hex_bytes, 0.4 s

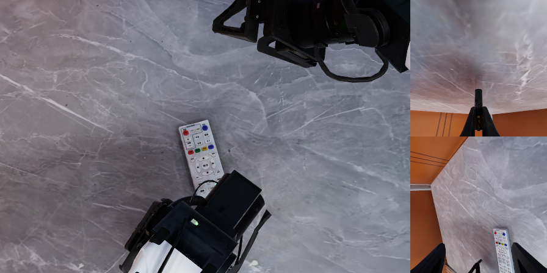R 50 586 334, -69 69 21, 71 70 2, 75. L -90 718 96, -43 86 26, -51 0 -86, 9. Camera 768, 0 95 32, 100 0 0

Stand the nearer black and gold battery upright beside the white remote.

8008008008008008002F380F80281A8027FE7F8FFF
